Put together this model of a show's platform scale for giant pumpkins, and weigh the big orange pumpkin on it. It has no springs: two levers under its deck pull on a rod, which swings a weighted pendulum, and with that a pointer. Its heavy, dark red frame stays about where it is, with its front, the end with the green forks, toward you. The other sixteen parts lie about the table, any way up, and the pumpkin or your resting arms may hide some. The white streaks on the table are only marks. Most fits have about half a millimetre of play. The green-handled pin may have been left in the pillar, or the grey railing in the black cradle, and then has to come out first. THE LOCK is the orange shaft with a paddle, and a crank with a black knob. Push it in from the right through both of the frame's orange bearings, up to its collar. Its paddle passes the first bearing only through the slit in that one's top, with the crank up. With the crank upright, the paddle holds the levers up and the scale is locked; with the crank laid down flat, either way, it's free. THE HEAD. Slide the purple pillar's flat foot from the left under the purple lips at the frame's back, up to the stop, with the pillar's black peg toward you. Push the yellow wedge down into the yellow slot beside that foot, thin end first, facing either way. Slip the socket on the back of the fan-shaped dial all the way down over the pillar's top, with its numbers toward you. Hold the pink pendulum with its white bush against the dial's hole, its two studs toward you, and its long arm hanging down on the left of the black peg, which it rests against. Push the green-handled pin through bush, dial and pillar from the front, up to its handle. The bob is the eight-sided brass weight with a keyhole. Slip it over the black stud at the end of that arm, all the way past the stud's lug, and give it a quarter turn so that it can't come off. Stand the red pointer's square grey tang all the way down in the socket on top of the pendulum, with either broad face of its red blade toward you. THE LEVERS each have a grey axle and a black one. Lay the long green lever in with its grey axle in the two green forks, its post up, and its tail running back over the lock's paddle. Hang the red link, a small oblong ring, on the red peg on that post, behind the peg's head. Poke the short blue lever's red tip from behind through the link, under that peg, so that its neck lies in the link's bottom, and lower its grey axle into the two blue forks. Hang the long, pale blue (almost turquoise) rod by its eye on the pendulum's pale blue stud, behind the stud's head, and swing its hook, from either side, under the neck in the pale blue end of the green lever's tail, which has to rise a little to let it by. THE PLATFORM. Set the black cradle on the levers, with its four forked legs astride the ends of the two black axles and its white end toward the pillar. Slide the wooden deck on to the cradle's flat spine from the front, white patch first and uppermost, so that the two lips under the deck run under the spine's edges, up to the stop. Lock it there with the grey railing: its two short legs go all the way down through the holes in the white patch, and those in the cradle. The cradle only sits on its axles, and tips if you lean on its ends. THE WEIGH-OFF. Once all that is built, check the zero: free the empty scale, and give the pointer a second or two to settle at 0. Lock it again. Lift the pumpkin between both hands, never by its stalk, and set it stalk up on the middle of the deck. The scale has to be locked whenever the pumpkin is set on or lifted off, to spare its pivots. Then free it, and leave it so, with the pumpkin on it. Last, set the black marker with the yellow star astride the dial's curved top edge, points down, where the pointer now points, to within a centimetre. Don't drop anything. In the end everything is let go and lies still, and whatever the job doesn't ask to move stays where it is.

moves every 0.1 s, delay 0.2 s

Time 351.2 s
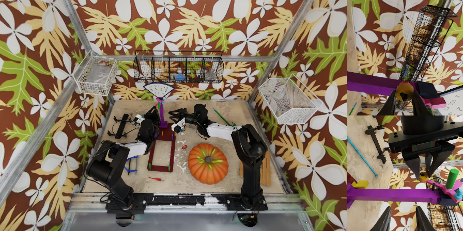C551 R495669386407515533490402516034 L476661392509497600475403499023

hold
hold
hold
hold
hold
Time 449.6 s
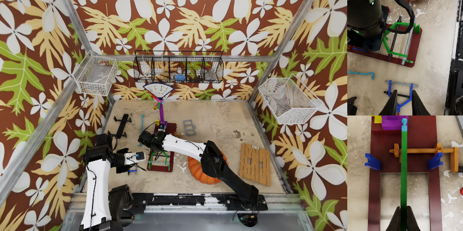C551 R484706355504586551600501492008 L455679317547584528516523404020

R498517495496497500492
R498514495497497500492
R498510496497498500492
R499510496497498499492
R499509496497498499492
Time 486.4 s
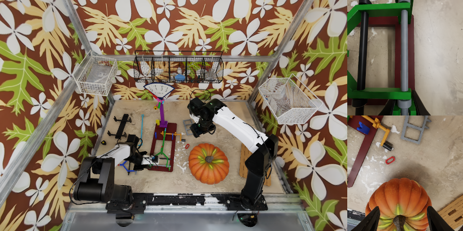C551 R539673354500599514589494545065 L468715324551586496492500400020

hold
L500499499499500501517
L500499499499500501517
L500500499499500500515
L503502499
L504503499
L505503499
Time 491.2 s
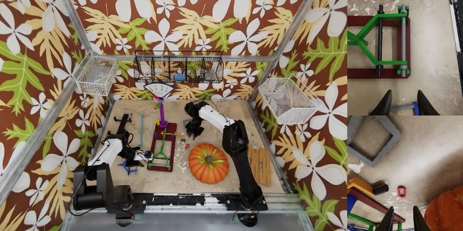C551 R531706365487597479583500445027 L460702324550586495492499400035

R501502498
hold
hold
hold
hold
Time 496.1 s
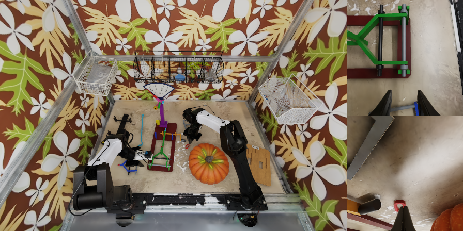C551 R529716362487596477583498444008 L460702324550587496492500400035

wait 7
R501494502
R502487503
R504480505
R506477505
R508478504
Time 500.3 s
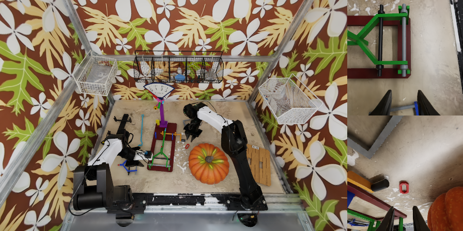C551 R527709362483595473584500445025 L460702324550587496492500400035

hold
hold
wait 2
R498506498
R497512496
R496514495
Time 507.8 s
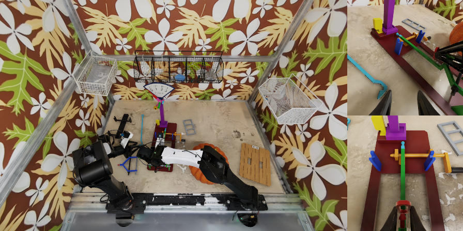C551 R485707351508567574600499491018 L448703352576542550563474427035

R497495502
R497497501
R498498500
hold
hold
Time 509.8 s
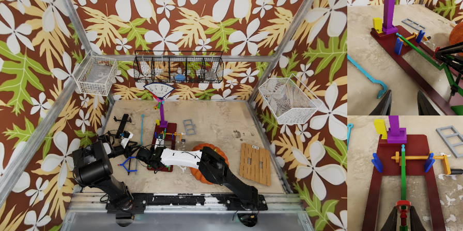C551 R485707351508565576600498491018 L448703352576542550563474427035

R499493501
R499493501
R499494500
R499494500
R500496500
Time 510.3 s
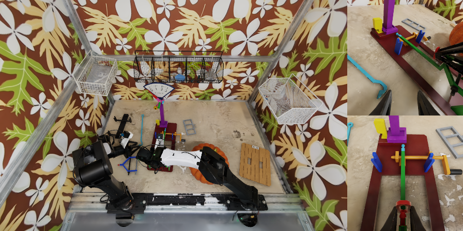C551 R485706351508564576600498491018 L448703352576542550563474427035

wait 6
R500501499
R500502497
R500501496
R500501495
R501501496
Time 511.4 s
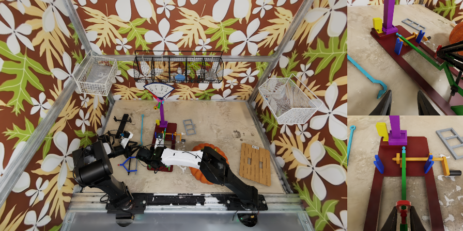C551 R484704350507564576600499492018 L448703352576542550563474427035

R501501496500500500490
R501501496
R501500495
R500499495
R500498495
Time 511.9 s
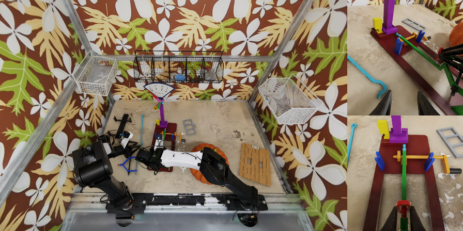C551 R484705349507564576600498493018 L448703352576542550563474427035

R500498494
R499498493
R499498494
R499499496
R499499498
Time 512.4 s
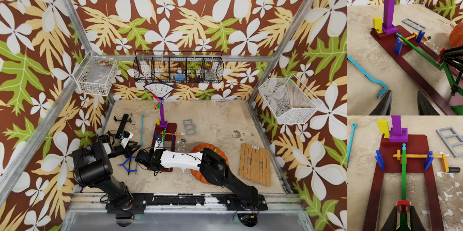C551 R484705347507564577600498493018 L448703352576542550563474427035

hold
hold
hold
hold
hold
hold
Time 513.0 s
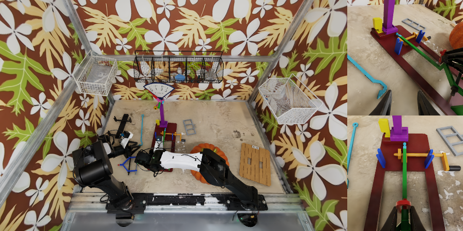C551 R484705347506564577600499493018 L448703352576542550563474427035

R501501500
R501502500
R501504499
R501507498500499500490
R501507498
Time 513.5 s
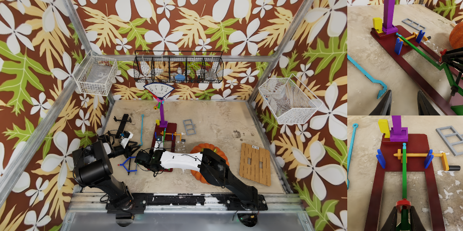C551 R484704347506564577600500492018 L448703352576542550563474427035

R500506498
R498503499
R498503499
R498503499
R498503499
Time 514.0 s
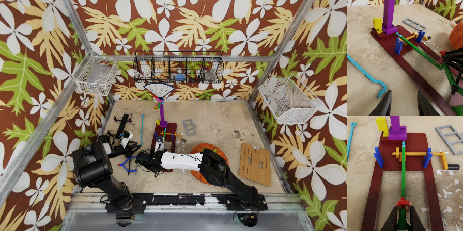C551 R485706346507564577600499492018 L448703352576542550563474427035

R499503499
R499502499
R500502499
hold
hold
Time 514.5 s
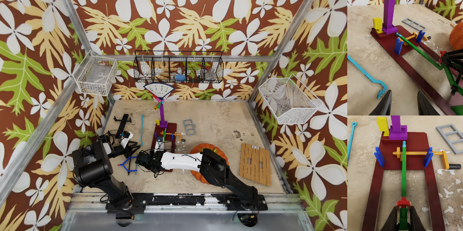C551 R484706346506564577600500492018 L448703352576542550563474427035

R500501499499499499516
R500501499499500499516
R500501499499500499514
hold
hold
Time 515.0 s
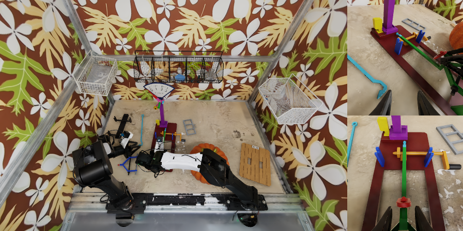C551 R484706346506564577600500493032 L448703352576542550563474427035

hold
hold
hold
hold
R499502500
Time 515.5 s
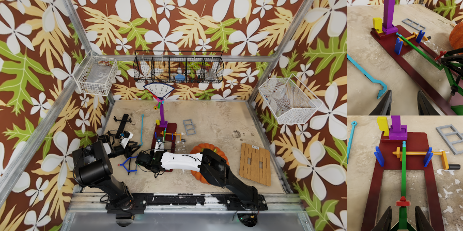C551 R484705346506564577600499493032 L448703352576542550563474427035

R500503500
R500503500
R500504500
R500503500
R500503500
R500503500
R500503500
R500503500
R501503500
R501503500
R500499495 L497501496497499503481
R500494489 L494502493495499507481
R500489485 L489502488491498513489
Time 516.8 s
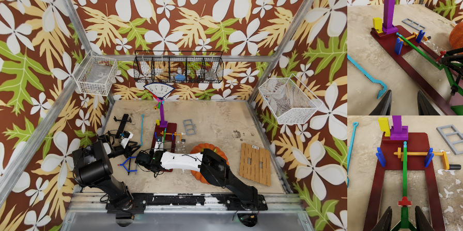C551 R484705346506564577600500493032 L448703352575543550563473427027

R500486482 L484500486490499519500
R502483481 L481498485490499523500
R505480481 L480500484489500524500
R511480479498502502500 L479502481487499524500
R517479478496504505500 L478503480486499524500
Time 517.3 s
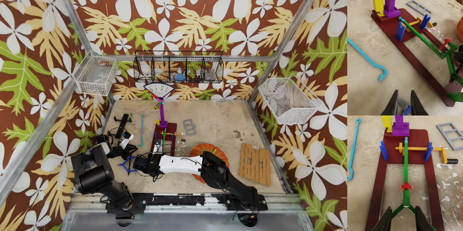C551 R483704339506565576600498494032 L444705347565562544569476432017

R526478474492505510500 L478502481486499525500
R533479470489507513500 L478501481486499525500
R526482477491506511500 L483499487490500519500
R521486477491506512500 L483498488491499518500
R521492477491505511500 L483498489491499517500
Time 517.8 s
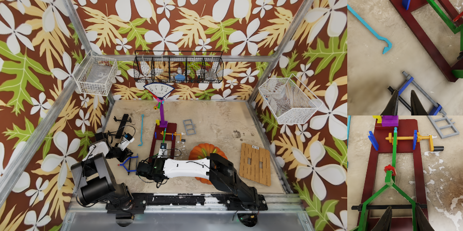C551 R491700329505572570599504489032 L437707339544584532575484436017

R524495477491504510500 L484496491492499516500
R518491479492504511500 L483495491492498518500
R513488483493504511500 L483495490492498518500
R510490486495503510500 L484495491493498517500
R508492491497502507500 L484495492494498516500
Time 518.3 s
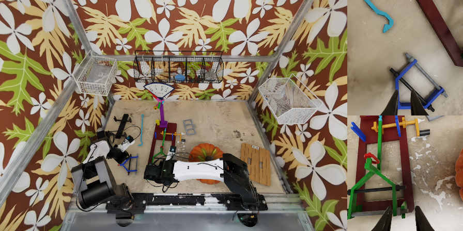C551 R498699322502579562598512483032 L433708335528594521577490437017

R505493495498501505500 L485495494495498514500
R502493498499501504500 L487494497497498512500
R503493499500501503500 L490495500499498509500
R503492499 L492497503501499507500
R503492499 L494500504501499505500
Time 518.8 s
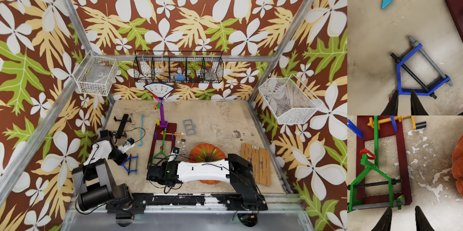C551 R499699320500580559597515480032 L429709331515598512579495439017

R503493499 L496500504502499504500
R502494499 L497500503502500503500
R501497500 L497500503
L498499503
L498499503
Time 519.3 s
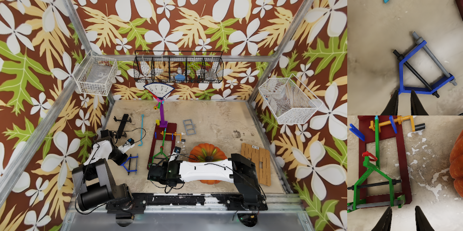C551 R500697319498580560596517480032 L429710331513599512580497439017

L498499502
L498499502
hold
hold
hold
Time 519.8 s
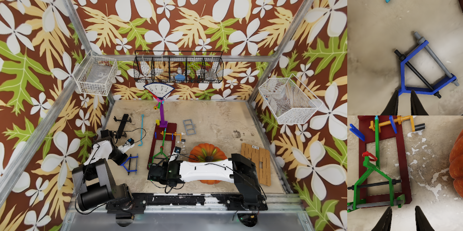C551 R500697319498580560596517480032 L428710331511599512579499439017

hold
hold
hold
hold
hold
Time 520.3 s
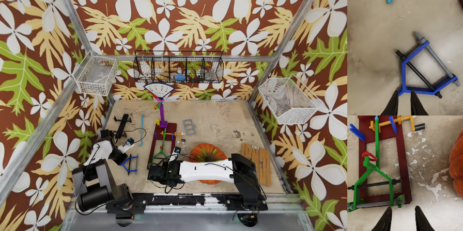C551 R500697319498580560596517480032 L428710332511599513579499439017

L501507501500499500500
L501513503501498500500
L501515503
L500515505
L499514506
L499513505
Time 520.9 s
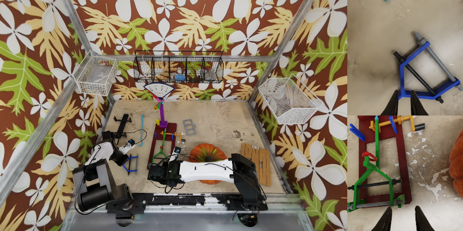C551 R500697319498580560596517480032 L429713332510598514580500440017

L500512504
L500512503
L500512503
L500511502
L500508502
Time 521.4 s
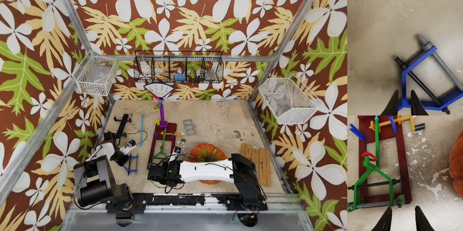C551 R500697319498580560596517480032 L429717333510598515580501440017

L500506501
L500504501
L500504500
L500504499
L500504499
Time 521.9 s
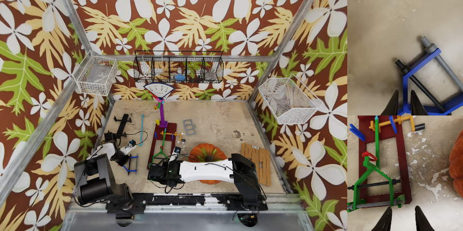C551 R500697319498580560596517480032 L429718333510598516580502440017

L500503499
hold
hold
hold
L500500500500500500483
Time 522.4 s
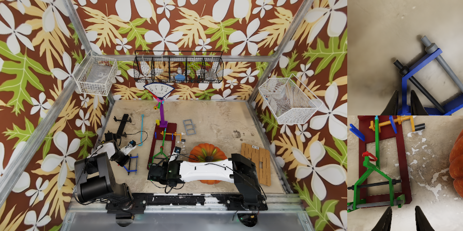C551 R500697319498580560596517480032 L429719333510598514580500441017

L500500500500500500483
L500500500500500500495
L500500500500500500495
L500500500500500500495
hold
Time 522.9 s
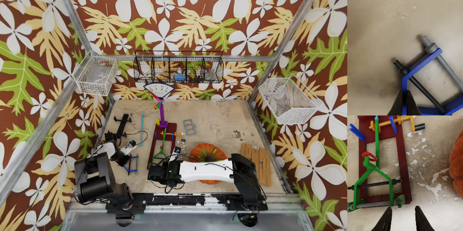C551 R500697319498580560596517480032 L429719333510598514581500441006

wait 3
L499492500
L498485500
L498473501
L498463503
L496455512501496500495
L496453516499492500495
L496454522496485499495
L498456524494480499495
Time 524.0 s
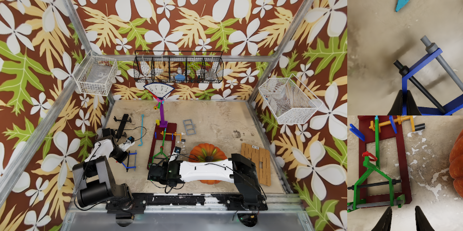C551 R500697319498580560596517480032 L427707337509598516582502443006

L503463520492475498495
L507467515492473498495
L513471508493471499495
L516473504493470499495
L521476501495469500495
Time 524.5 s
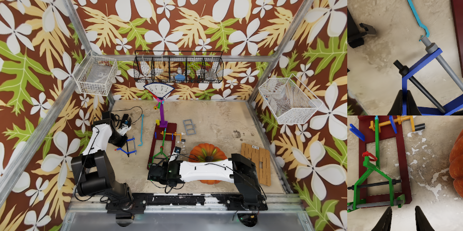C551 R500697319498580560596517480032 L428692349505599515594500465006

L523478500496469500495
L527481499497469501495
L530482499499468501495
L533485499500467501495
L535488499501467501495
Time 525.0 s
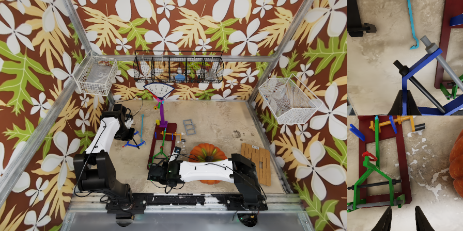C551 R500697319498580560596517480032 L440684351501599512600500496006

L536491500502467501495
L537493503504467501495
L523495503503473502495
L522497507504474501495
L525498510505473501495
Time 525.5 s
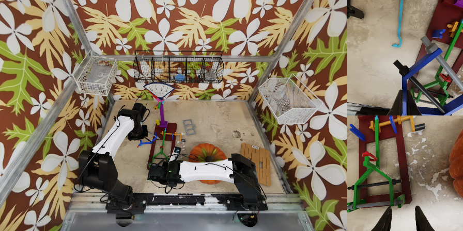C551 R500697319498580560596517480032 L458683351497599512597500526006

L521498510505478502495
L526500514507478501495
L526502520508476500495
L522501520508479500495
L523504524509480499495
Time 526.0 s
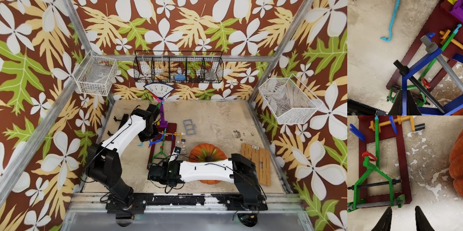C551 R500697319498580560596517480032 L469686353492599513587500549006

L519505524509480499495
L514502522508483500495
L510506521507488500495
L505507518506492501495
L503509517505495501495
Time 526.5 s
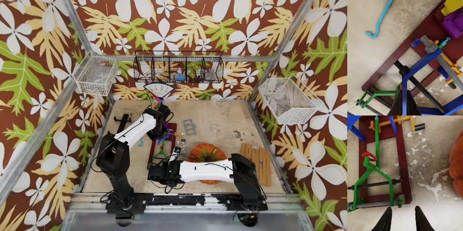C551 R500697319498580560596517480032 L478690359491598516576496565006

L501507514504497502495
L500507511503498502495
L498506510503499502495
L497507509503499502495
L495508508502499502495
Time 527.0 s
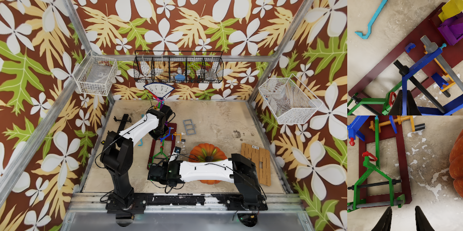C551 R500697319498580560596517480032 L480694363491598518573494568006

L494509506501499503495
L494510506501499503495
L494509505501499503495
L493506504501499503495
L493504503501499503495
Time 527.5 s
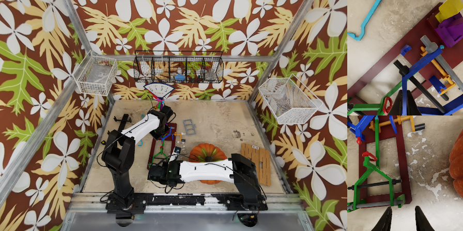C551 R500697319498580560596517480032 L480697364492598520573493568006

L493502502501499503495
L492502502500499503495
L492502502500499503495
L492501502500499503495
L493501501500499503495
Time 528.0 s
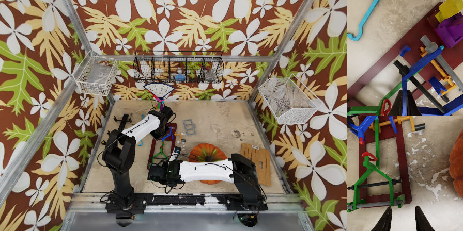C551 R500697319498580560596517480032 L480698365492598520573492568006

L495501500
L497501500
hold
hold
hold
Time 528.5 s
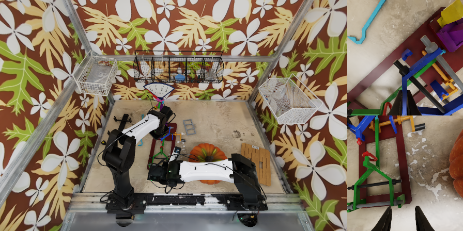C551 R500697319498580560596517480032 L479698365489597520572494569006

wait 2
L504502499
L508504499500501500495
L508508500
L507509501
L506510500
L506511499
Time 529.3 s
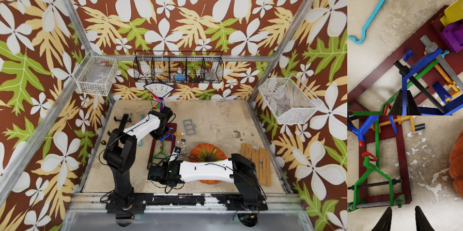C551 R500697319498580560596517480032 L479700365488597519573496569006

L506510498
L506508498
L506504500503500499495
L506503500503500499495
L507502499503500498495
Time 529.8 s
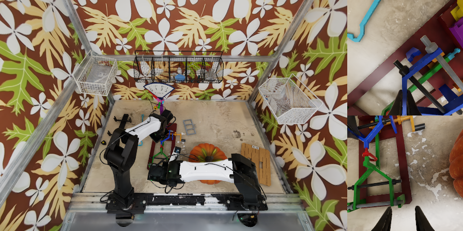C551 R500697319498580560596517480032 L478705363487598517573497568006

L506502497503500498495
L506500496503500498495
L506496498503500498495
L506493499503500498495
L506492499503500497495
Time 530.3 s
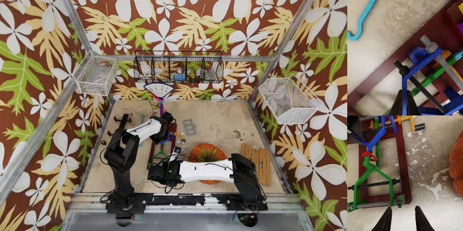C551 R500697319498580560596517480032 L479707362487597518573497568006

L506492498503500498495
L506492498502500498495
L506492499502500498495
L504493499
L502495500
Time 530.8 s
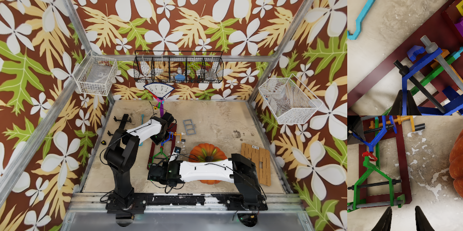C551 R500697319498580560596517480032 L480707362487597520573495568006

L501498500
hold
hold
hold
L499501500
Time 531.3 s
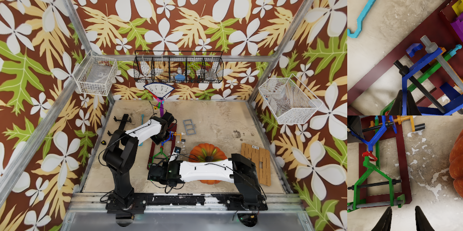C551 R500697319498580560596517480032 L480705362488597521573495569006

L498501499
L499500497
L500500496
L500500495
L500500495
L499500495
L499500495
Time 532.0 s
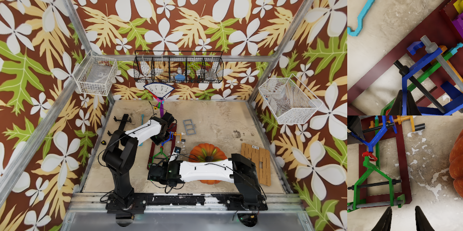C551 R500697319498580560596517480032 L480705360488597520573495568006

L499500495
L500500495
L500501495
L499501495
L499501497
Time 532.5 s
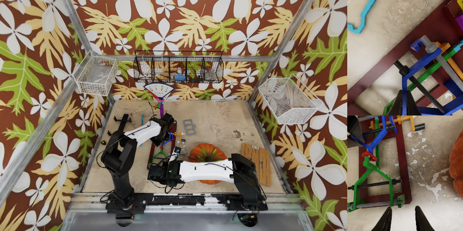C551 R500697319498580560596517480032 L480705359488597520573495568006

hold
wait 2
L501502501
L501505501
L499506502
L498506503500499500495
